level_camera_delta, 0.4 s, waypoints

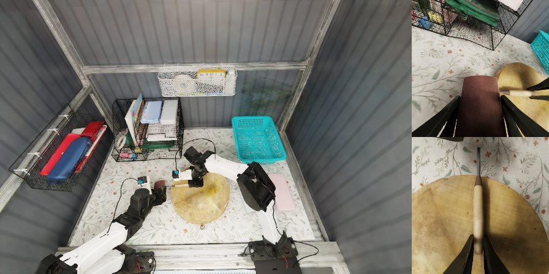R -102 834 399, -40 92 -5, -8 2 100, 14. L -263 815 364, 12 55 83, 94 -32 7, 66. Camera 899, -2 76 65, 100 3 0

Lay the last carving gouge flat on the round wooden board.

R497516499500500499486 L497509554498492500484
